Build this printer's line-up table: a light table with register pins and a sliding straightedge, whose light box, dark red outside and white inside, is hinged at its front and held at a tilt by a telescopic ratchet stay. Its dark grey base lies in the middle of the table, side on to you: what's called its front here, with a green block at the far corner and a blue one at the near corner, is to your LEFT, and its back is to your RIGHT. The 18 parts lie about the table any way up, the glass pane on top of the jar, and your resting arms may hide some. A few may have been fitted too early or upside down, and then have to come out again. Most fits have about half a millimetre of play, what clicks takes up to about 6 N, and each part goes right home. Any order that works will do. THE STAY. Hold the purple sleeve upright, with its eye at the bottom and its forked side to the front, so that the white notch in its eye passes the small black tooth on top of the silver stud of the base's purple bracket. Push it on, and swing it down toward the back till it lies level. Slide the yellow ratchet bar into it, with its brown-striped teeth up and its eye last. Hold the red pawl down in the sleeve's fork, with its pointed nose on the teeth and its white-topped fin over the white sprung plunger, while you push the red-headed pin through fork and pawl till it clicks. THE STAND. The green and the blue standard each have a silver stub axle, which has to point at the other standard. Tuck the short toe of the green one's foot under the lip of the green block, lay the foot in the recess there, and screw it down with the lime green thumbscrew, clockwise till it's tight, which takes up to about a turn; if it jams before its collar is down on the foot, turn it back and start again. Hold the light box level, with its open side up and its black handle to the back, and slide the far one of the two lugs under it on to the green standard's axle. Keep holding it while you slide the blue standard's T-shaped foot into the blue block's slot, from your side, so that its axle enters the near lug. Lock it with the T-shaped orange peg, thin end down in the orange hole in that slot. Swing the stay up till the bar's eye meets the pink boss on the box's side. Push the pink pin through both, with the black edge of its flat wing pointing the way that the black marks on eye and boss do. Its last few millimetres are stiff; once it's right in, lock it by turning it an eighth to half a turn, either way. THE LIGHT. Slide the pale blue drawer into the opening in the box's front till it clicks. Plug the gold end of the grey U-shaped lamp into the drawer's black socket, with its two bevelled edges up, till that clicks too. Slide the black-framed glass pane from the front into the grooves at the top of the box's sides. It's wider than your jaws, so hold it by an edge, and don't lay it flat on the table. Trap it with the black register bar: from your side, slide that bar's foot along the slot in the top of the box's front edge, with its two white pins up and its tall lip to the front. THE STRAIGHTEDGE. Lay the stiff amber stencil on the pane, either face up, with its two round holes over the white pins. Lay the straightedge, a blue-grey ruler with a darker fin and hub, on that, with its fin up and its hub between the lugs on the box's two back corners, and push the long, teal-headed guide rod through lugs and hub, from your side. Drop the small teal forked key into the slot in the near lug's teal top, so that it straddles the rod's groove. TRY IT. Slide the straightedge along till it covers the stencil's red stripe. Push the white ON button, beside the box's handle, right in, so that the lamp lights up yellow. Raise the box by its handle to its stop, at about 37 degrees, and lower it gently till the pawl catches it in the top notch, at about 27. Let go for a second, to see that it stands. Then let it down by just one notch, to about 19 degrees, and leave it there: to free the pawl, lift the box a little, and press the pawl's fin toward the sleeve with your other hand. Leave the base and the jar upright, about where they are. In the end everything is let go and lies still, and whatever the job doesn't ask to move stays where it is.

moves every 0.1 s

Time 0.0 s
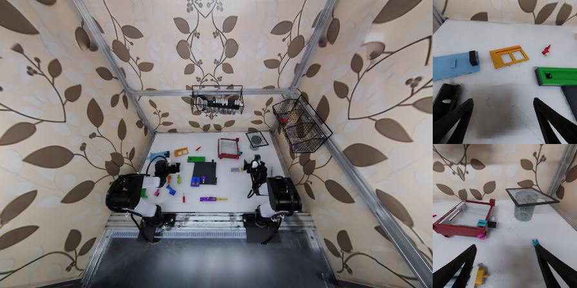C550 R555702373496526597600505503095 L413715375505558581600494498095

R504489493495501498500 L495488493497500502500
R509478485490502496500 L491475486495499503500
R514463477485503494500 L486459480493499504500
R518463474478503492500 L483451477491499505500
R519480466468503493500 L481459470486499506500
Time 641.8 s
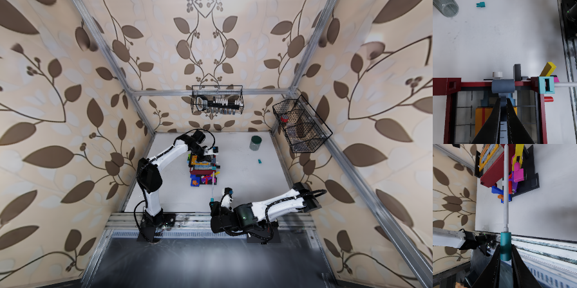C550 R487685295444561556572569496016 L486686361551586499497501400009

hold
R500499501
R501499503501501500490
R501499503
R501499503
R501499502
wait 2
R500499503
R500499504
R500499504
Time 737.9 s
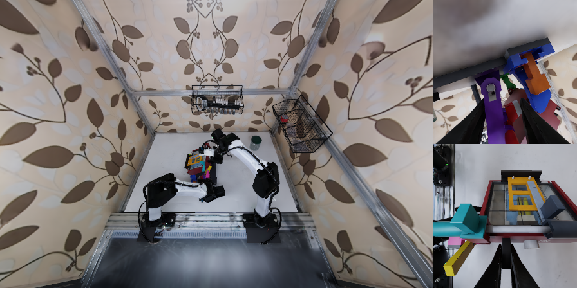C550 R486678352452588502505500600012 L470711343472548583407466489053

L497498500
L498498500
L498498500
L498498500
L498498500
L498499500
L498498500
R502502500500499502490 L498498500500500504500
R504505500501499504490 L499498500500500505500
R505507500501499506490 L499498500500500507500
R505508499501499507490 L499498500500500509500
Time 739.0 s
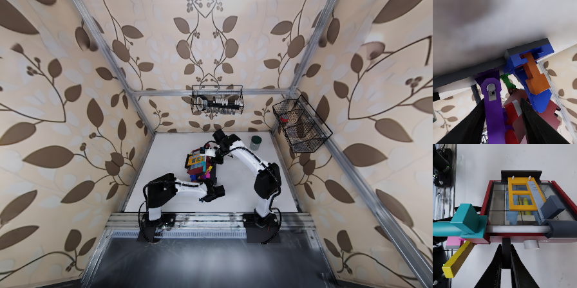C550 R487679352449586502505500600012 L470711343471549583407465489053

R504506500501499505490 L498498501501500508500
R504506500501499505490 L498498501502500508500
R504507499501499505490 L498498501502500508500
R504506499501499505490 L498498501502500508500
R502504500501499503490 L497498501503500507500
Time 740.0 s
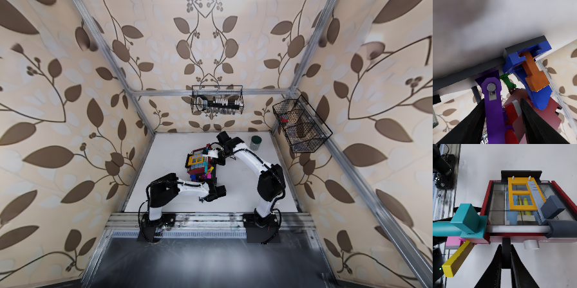C550 R489681352443582502505500600012 L470710343469549582409460489053

L497498501503500505500
L497498501503500505500
L500500501503500506518
L503501501503500506518
L506503501503500504512
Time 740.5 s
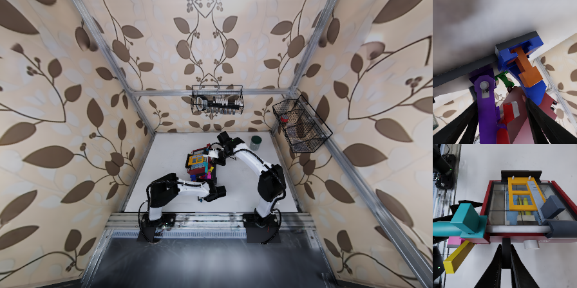C550 R489682352442582502504500600012 L469709343467546582411456489070

L512509501
L515511501
L517512501
L516513501
L514514500500500497500
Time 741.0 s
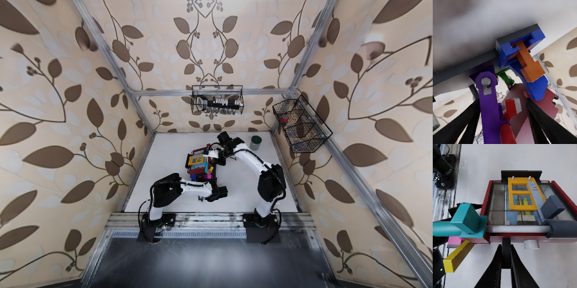C550 R489682352442582502504500600012 L470708343466543583412453488070

L512514499499500497500
L512515499499500496500
L512515499499500496500
L512515499499500496500
L511514499500500495500
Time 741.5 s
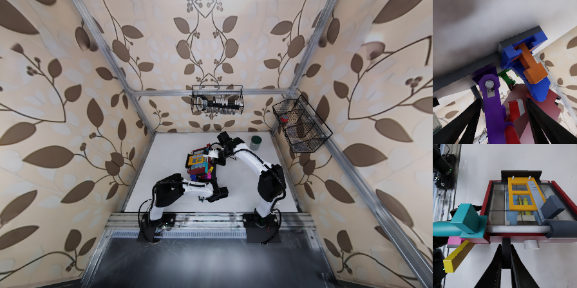C550 R489682352442582502504500600012 L471710343465543583413452488070

L509510499500499495500
L507505500500499495500
L505503500499499497500
L504503500
L503502500
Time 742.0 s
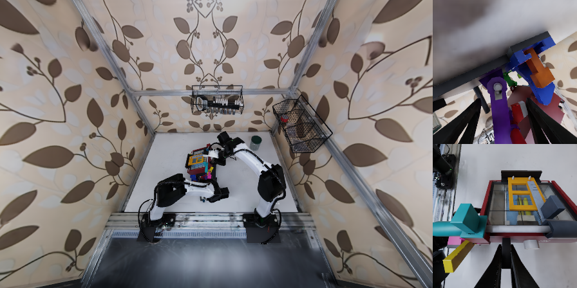C550 R489682352442582502504500600012 L473711343466544583412454488071

L503502500
L503500500
L502500500
L502500500
L502500501
L502500500
L499496500
L497493501
L496490498
L495486495
L497483489
L499481485
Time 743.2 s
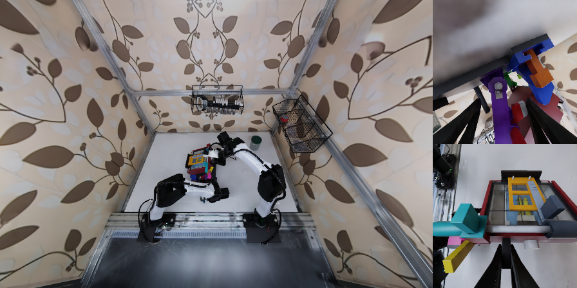C550 R489682352442582502504500600012 L473711342466545583411455487071

L500480484
L501481485
L499482488
L490485490500499504500
L487486491500499506500
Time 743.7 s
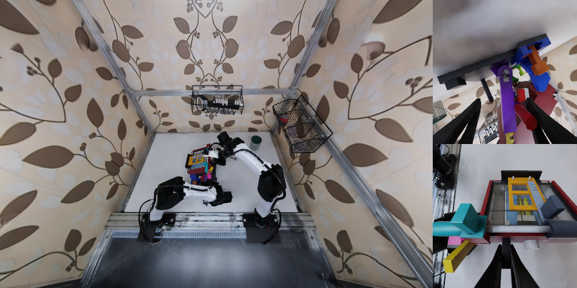C550 R489682352442582502504500600012 L478707337469546583409460489071

L487487491500499506500
L488487491500499506500
L487489494500499506500
L485491497500499507500
L485492499500499507500
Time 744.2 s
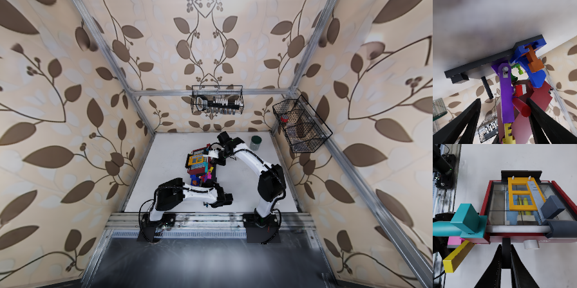C550 R489682352442582502504500600012 L478706335470546583409461488071

L485492499499500507500
L486492499499500507500
L486492499500500507500
L487493499500500507500
L488493500500500505500
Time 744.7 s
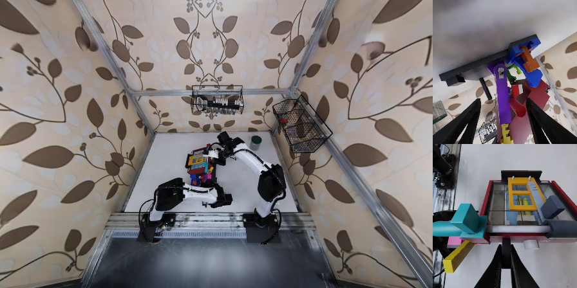C550 R489682352442582502504500600012 L476705334468545583410457488071

L492494500500500503500
L495495501
L499497501
hold
hold
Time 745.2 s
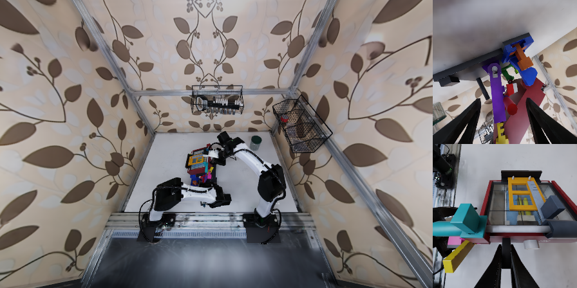C550 R489682352442582502504500600012 L475704334467545583411456489071

hold
R501502501500500502490
R502504501500500503490
R503506500500500505490
R503508499500500507490
R504508499500500507490
R503507499500499506490
R503506499500499505490
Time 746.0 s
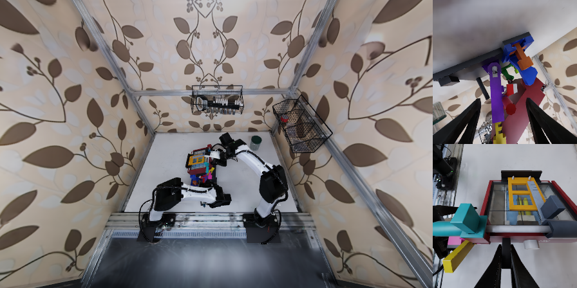C550 R490683351439579503504500600012 L475704334467545583411456488071

R503506499500499505490
R502505499500500505490
R501505499500500504490
R501504499500500503490
R500503499
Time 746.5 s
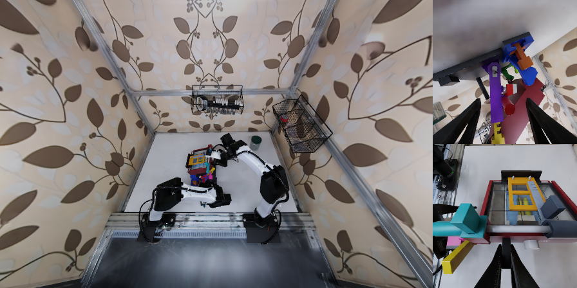C550 R491684351437578503504500600012 L475704334467545583411456488071

R500503499
R500503499
R500503499
R499502499
R499502499
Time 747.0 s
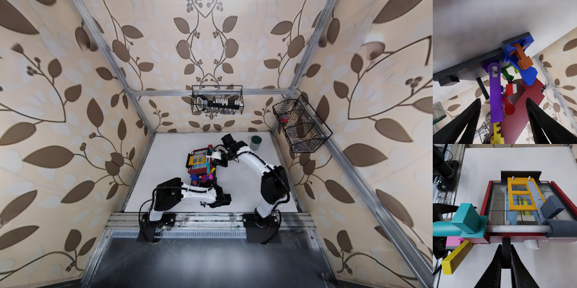C550 R491684351435576503505500600012 L475704334467545583411456488071

R499502499
R499502499
R499502499
R499502499
hold
R499502499
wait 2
R500501500499500500526 L508494490500502499500
R501500500500500500526 L517487479500505498500
R501500500500500499520 L530474463500508496500
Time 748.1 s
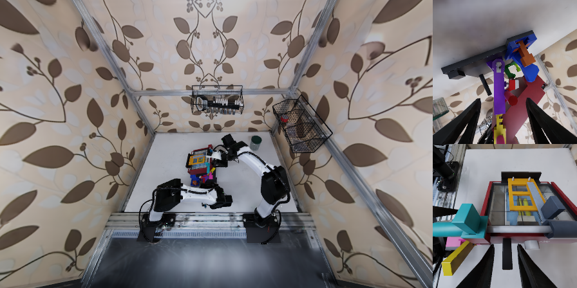C550 R491684351435576503504500600036 L479701331471545585409459491071

L536467450499510496500
R509490499 L521464452491499490500
R518481499500501499500 L502466459482488485500
R534472489500510501500 L476474476474476482500
R544465480502518503500 L461478487469469479500
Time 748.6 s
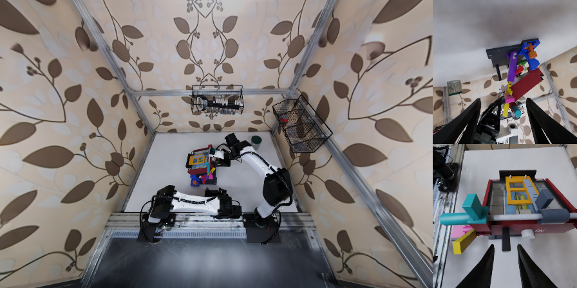C550 R497681350434575507510500599036 L489689316480561577402480491071

R556466468501525505500 L450479495466464477500
R562473465499529506500 L449481497464463476500
R568488473496526503500 L449484495463464476500
R571500478493521501500 L449487492462465477500
R565509483491514501500 L450488491463467476500
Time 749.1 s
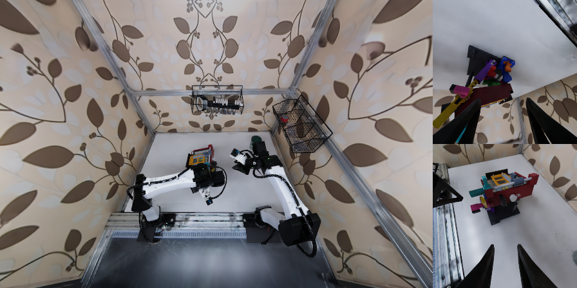C550 R523670341435568534544497590036 L468680322478591537414500448071

R557514481492507501500 L453488489464468475500
R547513479495502503500 L457487488468470473500
R542509479498500505500 L462486487472473472500
R538507479501501507500 L468485487477476471500
R536506480503501509500 L473485489481479470500
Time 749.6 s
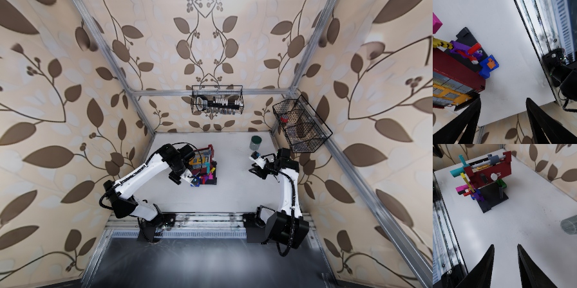C550 R547673337439566544558500581036 L448674326502600504448504415071

R533506482505502510500 L477484491486481470500
R532505484507503510500 L479484493489482470500
R516502486506500508500 L482483494494483470500
R501499490504496506500 L484483496497484470500
R491497492501494504500 L486483497502486470500
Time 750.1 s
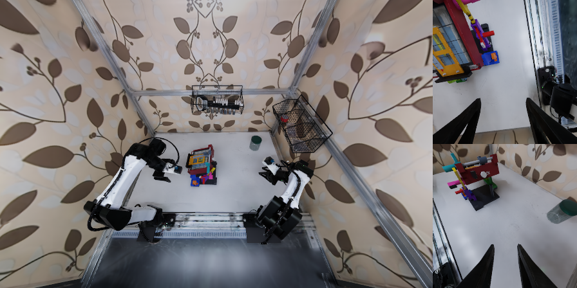C550 R559676335439557554564496576036 L432669328531595504482510402071

R491497494498496504500 L488482499505486470500
R493499494496497504500 L489481501509487471500
R493499494496498504500 L490479504513487472500
R494499495496498504500 L489479506516488474500
R496498497497499503500 L489478508519488475500
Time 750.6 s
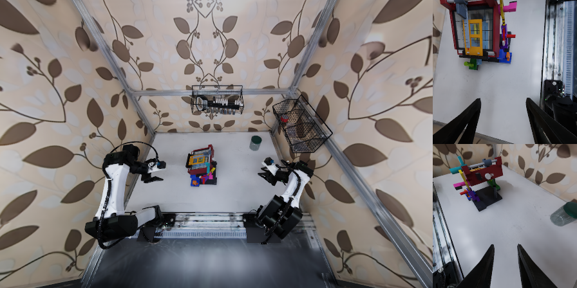C550 R557676333436556552562499578036 L420665329550583525514521403071

R497498498 L487477510522487476500
R499498500 L486476511524486477500
R500498501 L482475513526482476500
R501498501 L479475516526480475500
R502498501 L481491519514479472500
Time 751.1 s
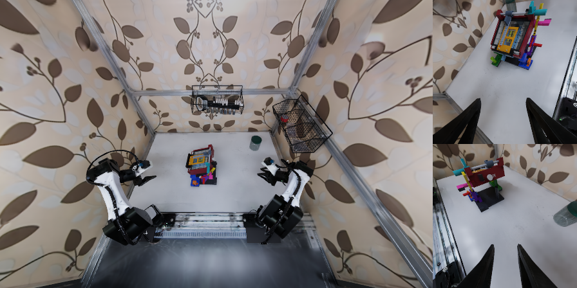C550 R557675333435556551562501579036 L408662332553562557550531419071

L485505523503480470500
L496522522490486475500
L503531520480490480500
L505519515486495488500
L502508510493496493500
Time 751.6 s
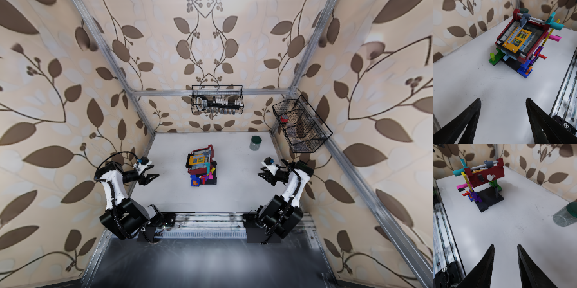C550 R557675333435556551562501579036 L407673337560560553566502425071

L499499507500496497500
L500497505502498497500
L501497505503499498500
L502496504503499498500
L502496504503500498500
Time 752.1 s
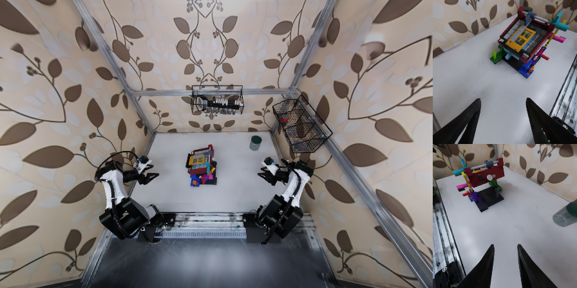C550 R557675333435556551562501579036 L406673338558561554568500427071

L502495502504500498500
L503495502504501498500
L503496501503501498500
L502497501
L501498500
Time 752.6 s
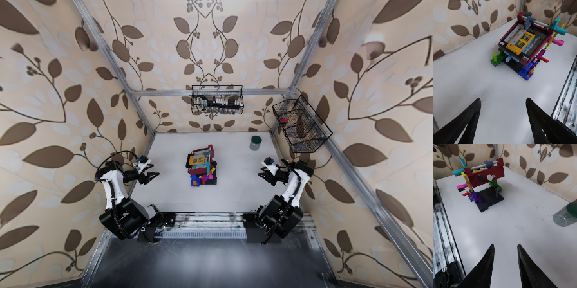C550 R557675333435556551562501579036 L406672339560558556568500427071

hold
hold
hold
hold
hold
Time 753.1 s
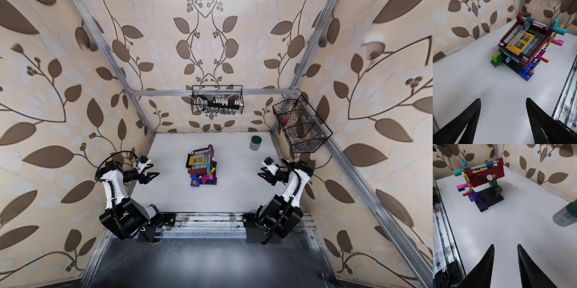C550 R557675333435556551562501579036 L407672339560557556568501426071

hold
hold
hold
hold
hold
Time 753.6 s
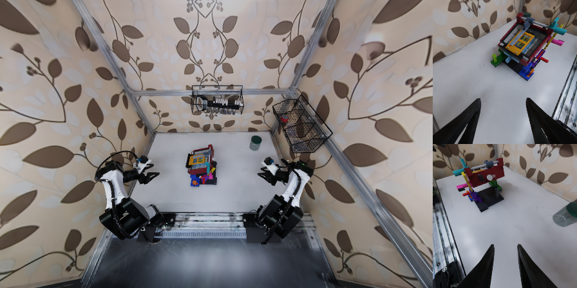C550 R557675333435556551562501579036 L407672339560557556568501426071

hold
hold
hold
hold
hold
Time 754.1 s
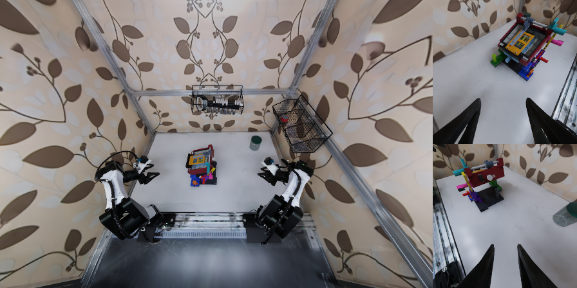C550 R557675333435556551562501579036 L407672339560557556568500426071

done
